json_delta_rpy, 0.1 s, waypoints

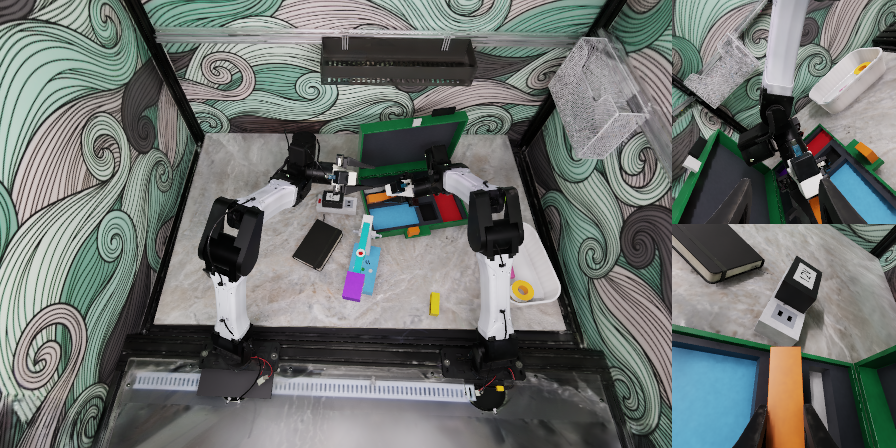R 472 -76 53, 5 86 -51, 89 19 41, 24. L 406 -13 231, -3 -100 -8, -74 8 -67, 45. Camera -159 45 956, 50 3 -86, 3 -100 -1

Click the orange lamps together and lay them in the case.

{"right": {"position": {"x": -3.9, "y": -4.1, "z": -4.0}, "rotation": {"roll": -2.8, "pitch": 5.1, "yaw": -1.1}, "grip": 0.12}, "left": {"position": {"x": -0.6, "y": -0.1, "z": 0.2}, "rotation": {"roll": 0.1, "pitch": 0.2, "yaw": -0.3}, "grip": 0.50}}
